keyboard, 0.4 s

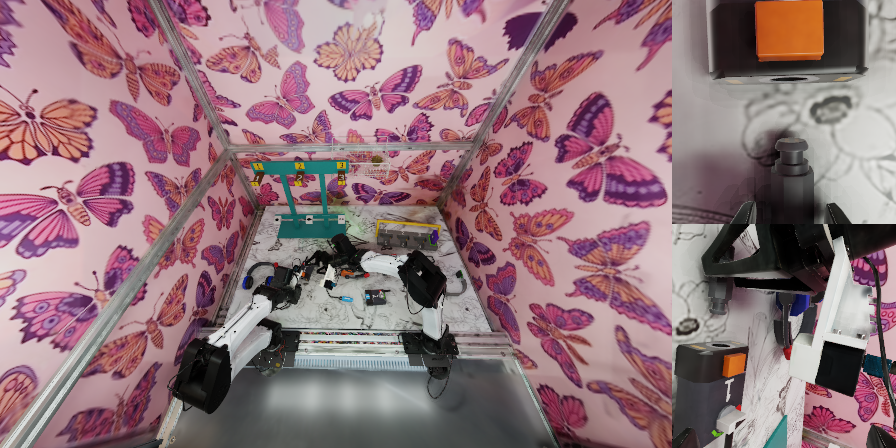R -117 757 370, -89 45 -6, -45 -89 -1, 85. L -205 852 298, 14 92 37, 94 -1 -33, 35. Camera 872, -2 78 63, 100 2 0

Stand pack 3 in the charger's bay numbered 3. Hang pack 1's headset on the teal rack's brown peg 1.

R> d49 r12 s10 k5 e8 l6 L> a3 r11 s5
